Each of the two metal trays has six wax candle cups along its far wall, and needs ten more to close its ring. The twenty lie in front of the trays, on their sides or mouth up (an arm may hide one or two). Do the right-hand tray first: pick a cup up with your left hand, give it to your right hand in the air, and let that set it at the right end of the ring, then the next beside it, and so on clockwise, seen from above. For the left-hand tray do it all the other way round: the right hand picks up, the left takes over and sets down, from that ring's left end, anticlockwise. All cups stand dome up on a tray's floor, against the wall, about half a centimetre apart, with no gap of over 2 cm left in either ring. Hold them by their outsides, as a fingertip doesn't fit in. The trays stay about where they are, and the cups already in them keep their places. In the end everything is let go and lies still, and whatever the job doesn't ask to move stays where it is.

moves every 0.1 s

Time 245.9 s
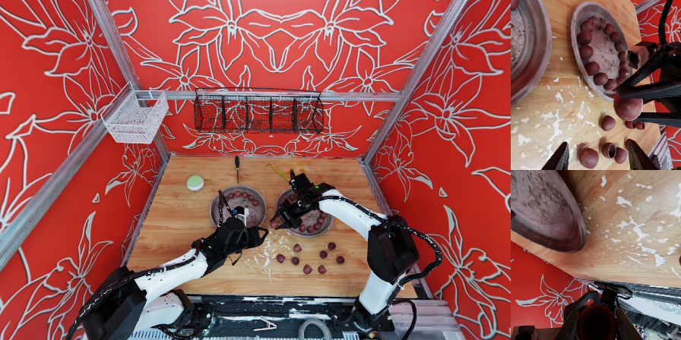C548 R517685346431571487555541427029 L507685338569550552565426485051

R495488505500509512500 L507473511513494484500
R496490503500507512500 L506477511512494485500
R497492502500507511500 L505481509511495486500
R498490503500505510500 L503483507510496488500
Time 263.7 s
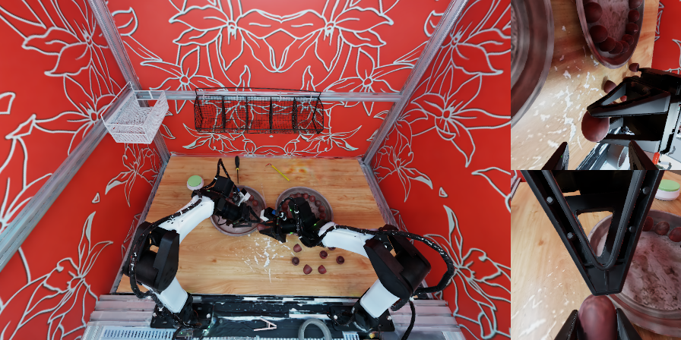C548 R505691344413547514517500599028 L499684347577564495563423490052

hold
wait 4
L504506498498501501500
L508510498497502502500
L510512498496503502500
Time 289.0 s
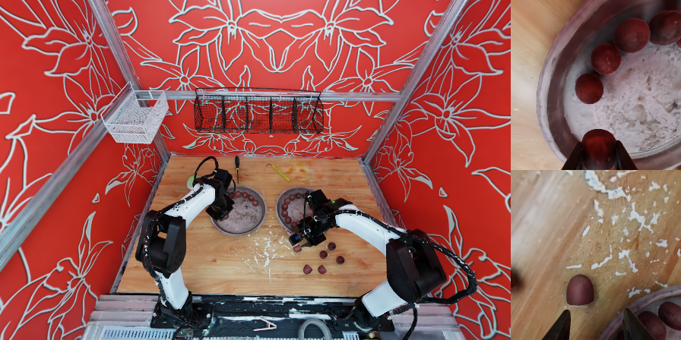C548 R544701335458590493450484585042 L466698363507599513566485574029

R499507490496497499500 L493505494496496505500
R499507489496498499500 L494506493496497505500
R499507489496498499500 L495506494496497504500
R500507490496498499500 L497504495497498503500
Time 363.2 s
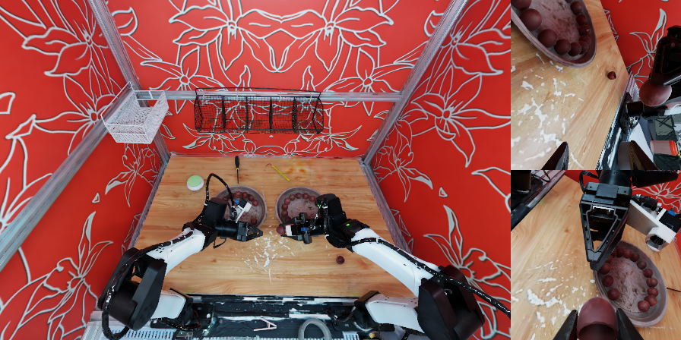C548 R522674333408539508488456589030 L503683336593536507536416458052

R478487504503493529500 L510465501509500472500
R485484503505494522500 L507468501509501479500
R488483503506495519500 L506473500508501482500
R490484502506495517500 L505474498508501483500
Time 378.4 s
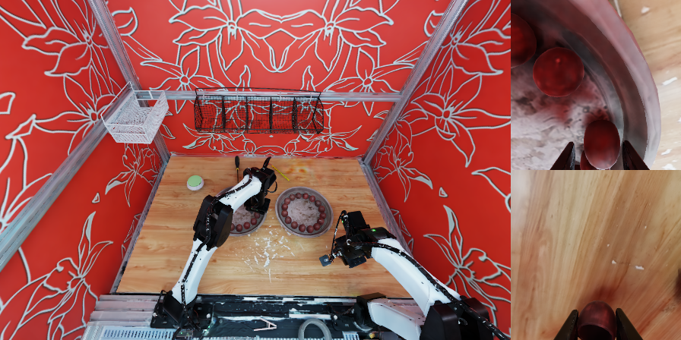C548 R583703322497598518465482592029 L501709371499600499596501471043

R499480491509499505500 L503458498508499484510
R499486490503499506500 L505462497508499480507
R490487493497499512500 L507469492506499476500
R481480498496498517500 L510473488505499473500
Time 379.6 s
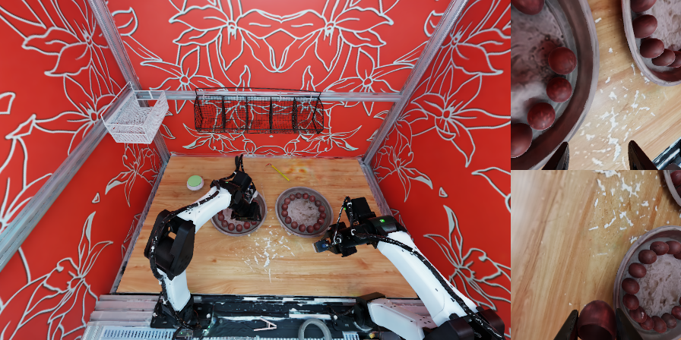C548 R561683325456589515471470591029 L500693354548588502585454476051

R455477507495501519500 L512468485505499476500
R454476509496501520500 L512468485505499476500
R453476510496501521500 L512468484505499475500
R455476510497501520500 L512469485505499476500
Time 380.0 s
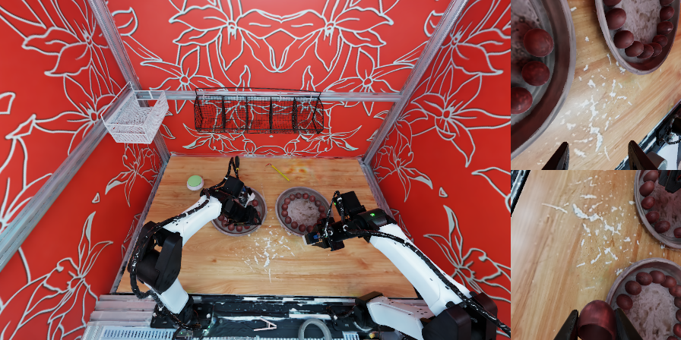C548 R548678327442581510475471592029 L500688348562578503577440478051

R454476511497500522500 L512469485505499475500
R452475512497500523500 L512468485505500473500
R459478511497500521500 L511470488505500476500
R458478511497499523500 L511469488505500474500
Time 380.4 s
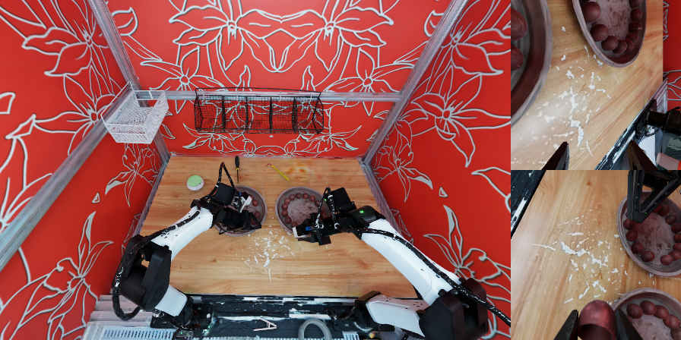C548 R536674330429570506480472594029 L501685343575566505565427480051

R457477511497499526500 L512468488506500472500
R456480510497498528500 L511468487505500469500
R459485507496498529500 L512466488506501468500
R465491505495497530500 L513466493507501467500
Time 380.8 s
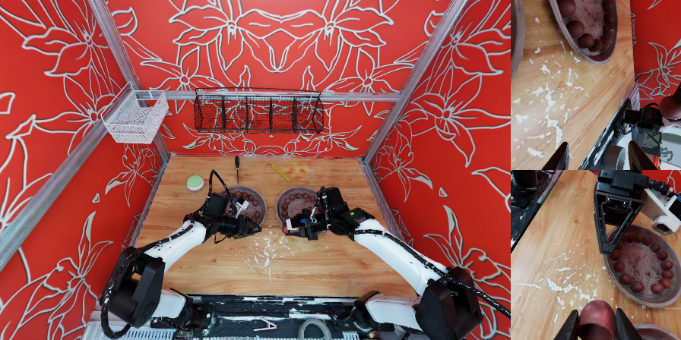C548 R525671332415552504487472595029 L502683338588548507548414483051

R469491505496497530500 L513465494508501468500
R474491504497497529500 L513465497509501470500
R478490503499497528500 L512463498510502472500
R484486502502497521500 L510464500511502478500
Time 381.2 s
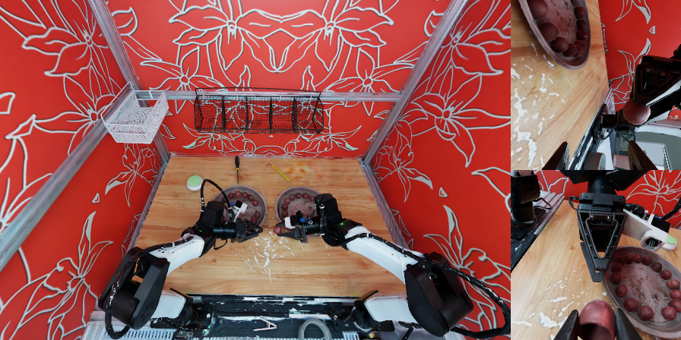C548 R520675333406533501493477597029 L504682337595529510530406485051

R487486501503497519500 L508469499510503481500
R489485501504497517500 L507473496509503483500
R491493498502497515500 L506478494508503484500
R493497497502497513500 L506480493507503485500
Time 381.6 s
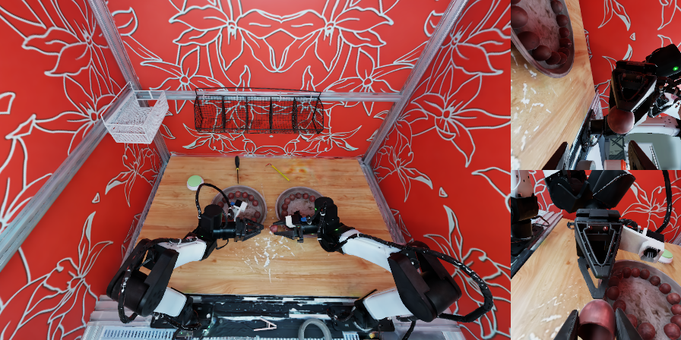C548 R516675335402518500495478597029 L505679338598515512517403484051

R494495497503498512500 L505478493508503486500
R495495496503498511500 L505477492509503487500
R496493496503498509500 L504478491509503489500
R497492496504499506500 L503480490508503492500
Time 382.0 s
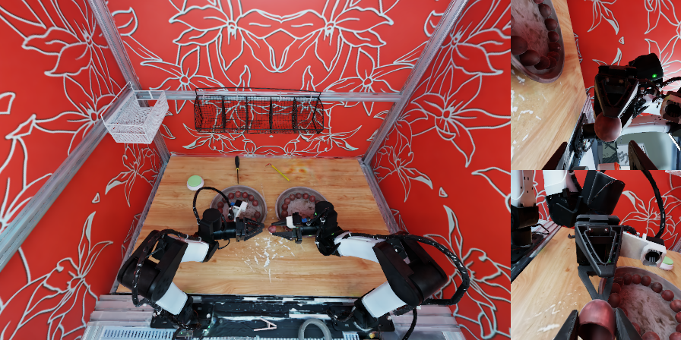C548 R515676335401511499496478598029 L506678339599508513510402484051

R498491496504499504500 L502483490507503494500
R499494495503499503500 L502485490507503495500
R499496495502499502500 L502487490506503496500
R499496495 L501489492506503497500
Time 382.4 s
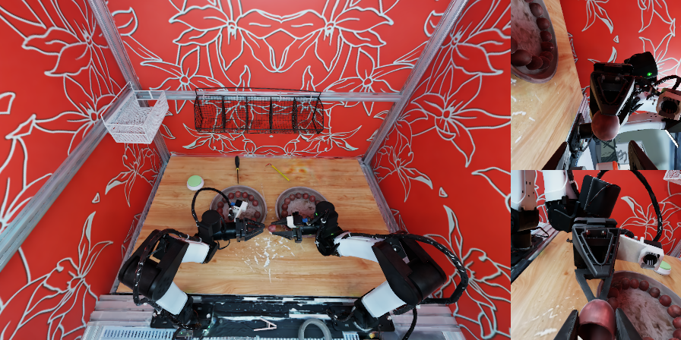C548 R515674335400509498496476597029 L506676338599504512507402482051

R500498496 L500490495505502497500
R500498497 L500491497504501498500
R500498499 L500494498503501499500
R500498500 L500496499
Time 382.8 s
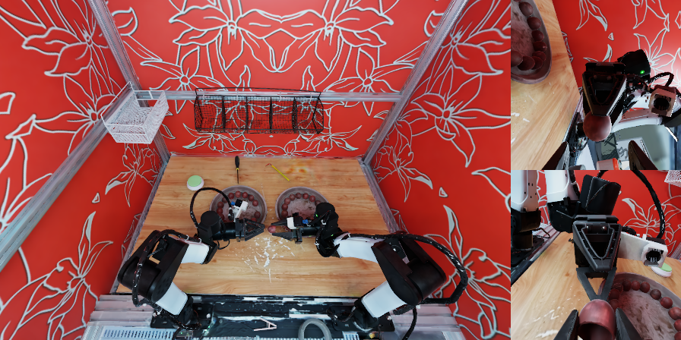C548 R515674334400508498496475597029 L507674336599502510504403478051

hold
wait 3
L507502502500503500500
L512503502500505501500
L515504503500507501500
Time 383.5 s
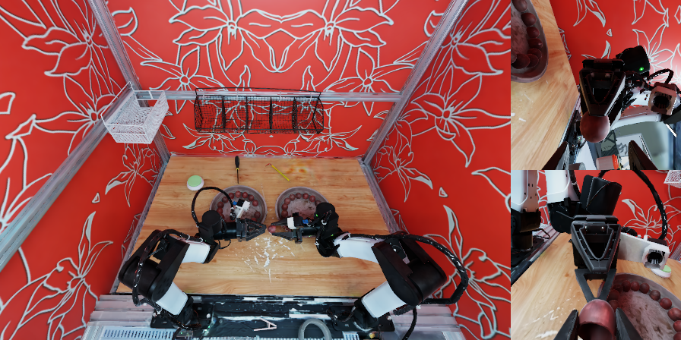C548 R515674334400508498496475597029 L508674336600501507503403477051

L514504504500506501500
L512506504499504501500
L511506502498504501500
L509506502498503501500
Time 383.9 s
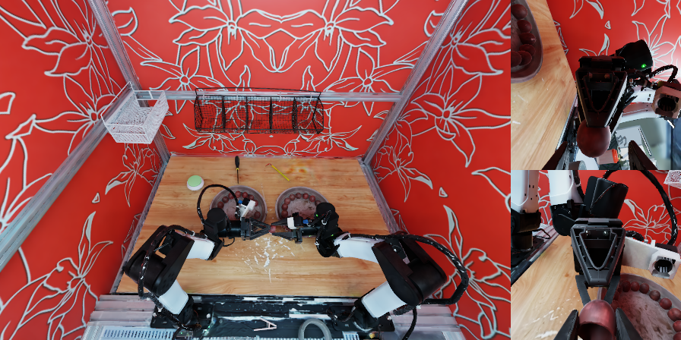C548 R515674334400508498496475597029 L512673335600501501501403476051

L509505503499503501491
L510505504499502501491
L509505504499502501494
L506505504
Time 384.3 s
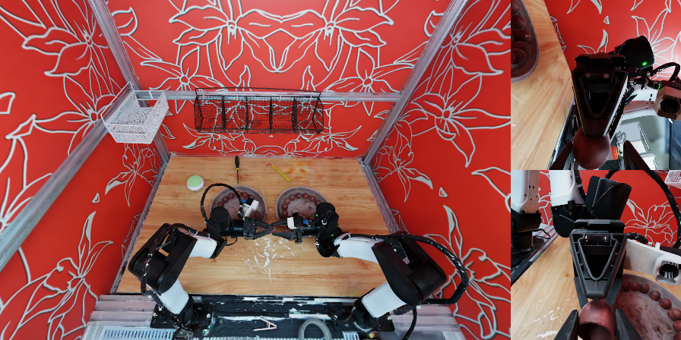C548 R515674334400508498496475597029 L514673335600501498500403475043

L503506505
L502506505
L502506505
L502506505
L502505504
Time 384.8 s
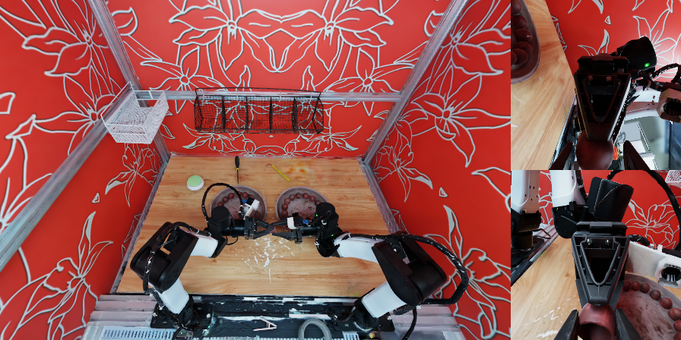C548 R515674334400508498496475597029 L515674336600502498501403476043

L501503502
hold
hold
hold
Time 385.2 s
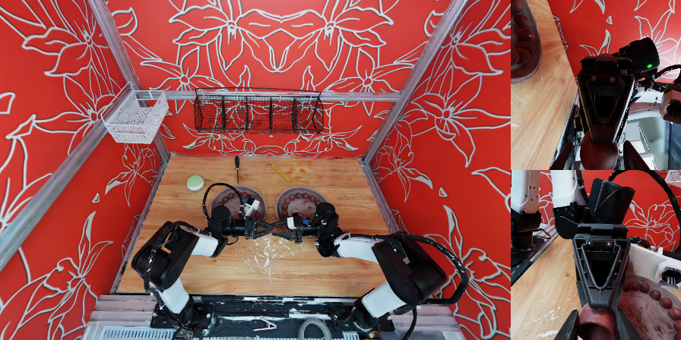C548 R515674334400508498496475597029 L515675336600502498502403477043

L500500500500500500481
L500500500500500500481
L500500500500500500490
L500500500500500500495
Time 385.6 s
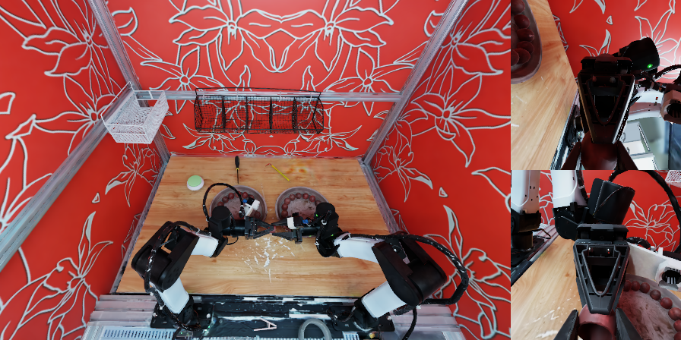C548 R515674334400508498496475597029 L515675336600502498502403477029

L500500500500500500495
L500500500500500500495
R500499500500500501523 L500500500500500500505
R500500500500500501523
R500500500500500500515
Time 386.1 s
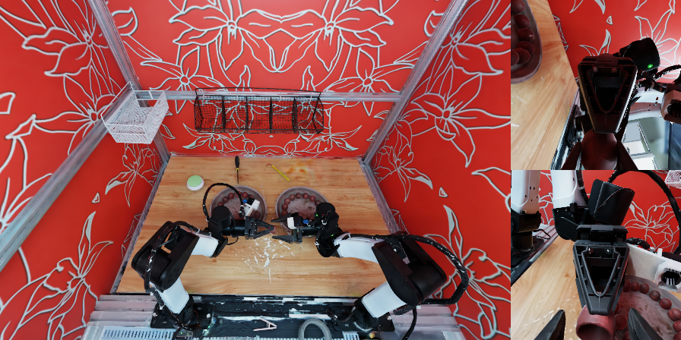C548 R515674334400507498496475597051 L515675336600502498502403477029

hold
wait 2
R501501500
L499500500
R506501499499502500500 L495500501499498500500
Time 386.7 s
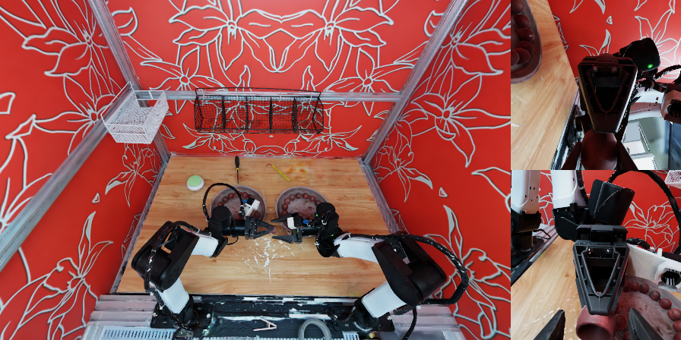C548 R515674334400507498496475597051 L515675336600502498502403477029

R512501499500504500500 L490500501499497500500
R517500498499507500500 L487499501499496501500
R519498501499510500500 L484498501499495502500
R519498504498513500500 L487495500499495505500
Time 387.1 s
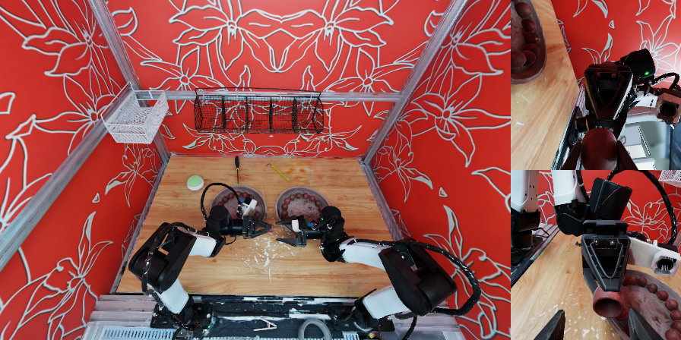C548 R519674332400508503501476597051 L513675337600503501503403478029

R518500505496515499500 L490493501499495508500
R524503507493518499500 L493498505497495513500
R530504509492520498500 L494502512496495517500
R538506510490522498495 L493508520495494520500
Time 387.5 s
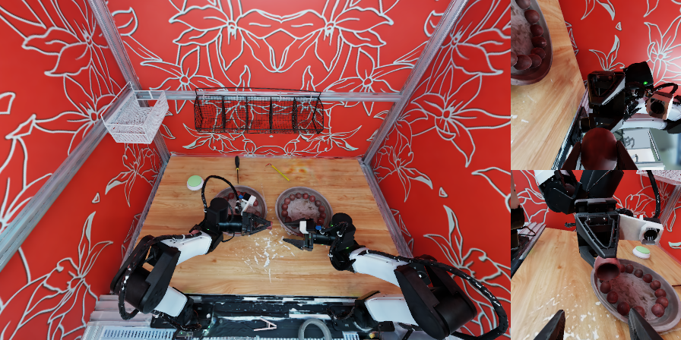C548 R525674332402509516514479597051 L512671338599511503511403477029

R543508510489522498495 L491515522493493522500
R535509508490518498500 L490519516493494520500
R536512507489517498500 L489522517493495520500
R538513506488516498500 L489525520493495521500
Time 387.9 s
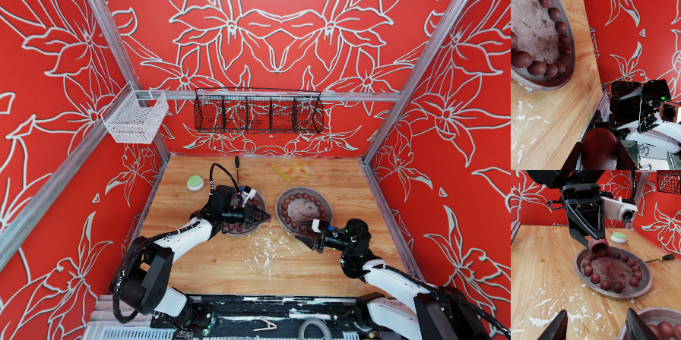C548 R539674335408512537535485592047 L511672347595530507531407480029

R540514506489516498500 L489524523493495520500
R540513504489515498500 L488525524494495521500
R540515501488514498500 L487526524494495522500
R538515499488513498500 L487525522494495521500
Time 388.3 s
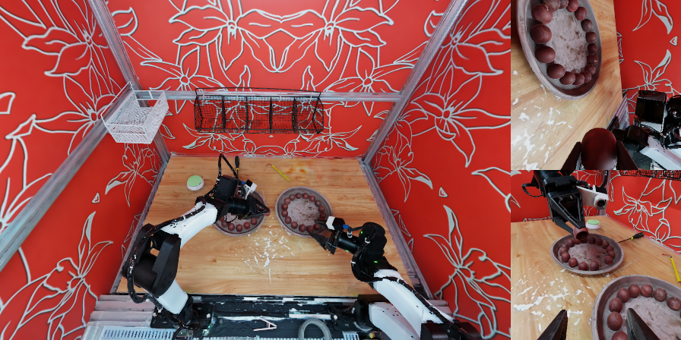C548 R553675338417516554553491584047 L510676356588547510548414485029

R538516497488512498500 L487525523494495521500
R538517497488512499500 L485526524493494523500
R532514497489510499500 L486523521494495520500
R532509497490512499500 L485525522494494522500
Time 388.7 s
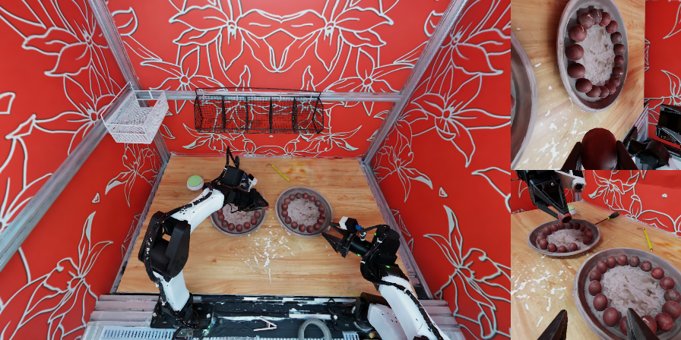C548 R566680338428524565567499574047 L509681365577563511564424489029

R534505498491513499500 L484527522493494525500
R527501500494510499500 L486522516494495520500
R526501500493511499500 L486523514494495522500
R526502500492513499500 L485524511492494524500
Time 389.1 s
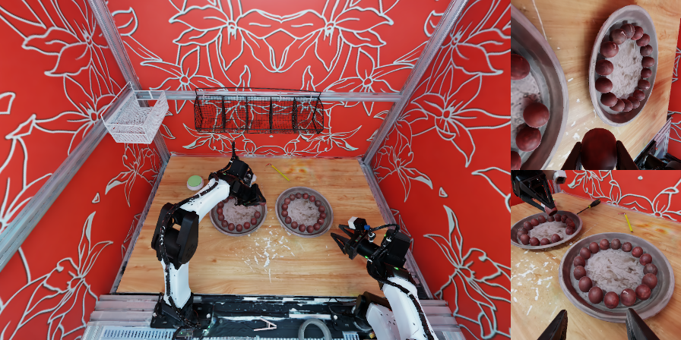C548 R576681338438530573577504564047 L507686373563576513577437495029

R522500501495512499500 L489519509494496520500
R522500502494514498500 L488521507493495522500
R522501502493516498500 L485523503492495524500
R519500503494514498500 L488518503493495520500
